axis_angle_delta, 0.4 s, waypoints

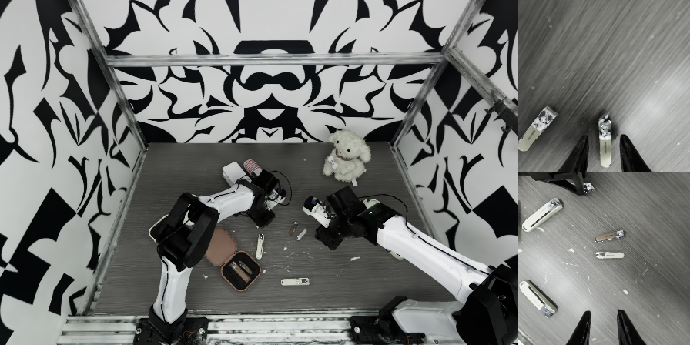R 245 -134 124, 29 30 -91, 72 -70 0, 23. L 351 39 23, 17 -21 -96, -78 -63 0, 26. Camera -122 67 885, 63 -1 -78, -1 -100 1

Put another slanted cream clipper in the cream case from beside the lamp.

right position: 0.0 0.0 0.0; rotation: -0.36 0.64 0.67 0.1; gripper: 2.3
left position: -0.4 0.2 -0.6; rotation: 0.61 0.78 -0.10 0.8; gripper: 2.7
